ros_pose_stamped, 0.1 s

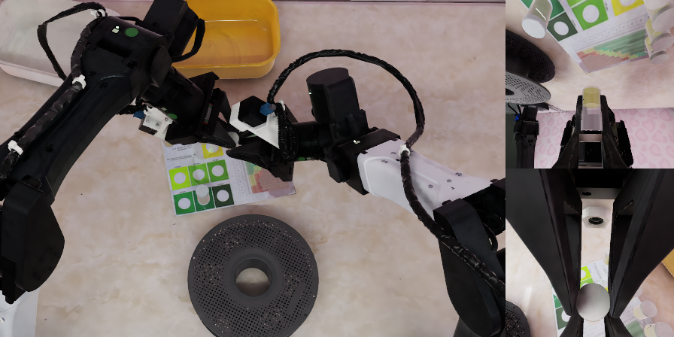R 374 1 115, 13 89 -44, 99 -15 0, 20. L 375 12 153, -14 -62 -77, 98 -21 -1, 22. Camera 20 -6 877, 38 -2 -92, -1 -100 2
right_pose: {position: {x: 0.3741, y: 0.0012, z: 0.1146}, orientation: {x: -0.643, y: -0.553, z: -0.401, w: 0.348}}
right_gripper: {position: 0.0195}
left_pose: {position: {x: 0.3749, y: 0.0120, z: 0.1527}, orientation: {x: 0.732, y: 0.591, z: -0.267, w: 0.210}}
left_gripper: {position: 0.0220}

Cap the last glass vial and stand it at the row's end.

right_pose: {position: {x: 0.3730, y: 0.0020, z: 0.1150}, orientation: {x: -0.644, y: -0.552, z: -0.401, w: 0.347}}
right_gripper: {position: 0.0000}
left_pose: {position: {x: 0.3763, y: 0.0128, z: 0.1483}, orientation: {x: 0.731, y: 0.592, z: -0.269, w: 0.206}}
left_gripper: {position: 0.0000}
